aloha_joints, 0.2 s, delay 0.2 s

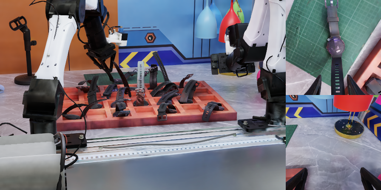R joints 4 89 19 46 11 3, 374 -317 82, 91 -15 -40, -14 -99 4, 96. L joints -22 136 121 -56 10 41, 491 85 73, 23 -26 -94, -88 -46 -8, 47. Camera -1071 299 471, 93 -21 -30, -22 -98 0
[-0.378, 2.381, 2.106, -0.973, 0.179, 0.707, 0.48, 0.062, 1.553, 0.335, 0.801, 0.192, 0.047, 1.00]

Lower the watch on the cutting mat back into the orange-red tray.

[-0.379, 2.397, 2.095, -0.972, 0.179, 0.707, 0.48, 0.062, 1.553, 0.335, 0.801, 0.192, 0.047, 1.00]
